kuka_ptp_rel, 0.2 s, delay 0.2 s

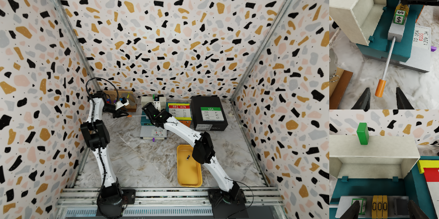R joints 49 141 136 -43 40 35, 478 89 176, 82 -3 -57, -3 -100 2, 68. L joints 15 136 129 -83 50 90, 479 303 156, 21 -74 -64, -96 -27 0, 36. Camera -100 59 905, 63 -2 -78, -1 -100 2

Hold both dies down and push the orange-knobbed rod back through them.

R: PTP_REL {A1 -0.08, A2 -0.11, A3 -0.21, A4 0.13, A5 -0.05, A6 -0.07}
L: PTP_REL {A1 0.09, A2 1.43, A3 2.00, A4 -0.61, A5 -0.65, A6 5.12}
L: GRIP(35.7)
